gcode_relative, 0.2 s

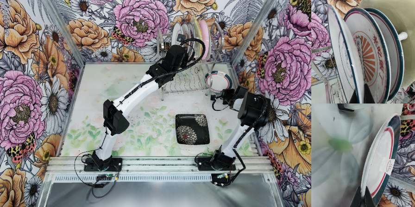R 462 -433 26, 80 9 -59, 59 5 81, 5. L 470 -105 378, 89 -38 -25, -39 -92 1, 6. Camera -153 30 951, 50 -1 -87, -1 -100 1

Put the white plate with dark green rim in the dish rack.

T1 G91 G1 X-1.7 Y-6.7 Z14.1 A0.1 B-0.1 C0.2 S0.0
T2 G91 G1 X-0.9 Y-1.6 Z-0.6 A0.1 B0.2 C-0.3 S0.0
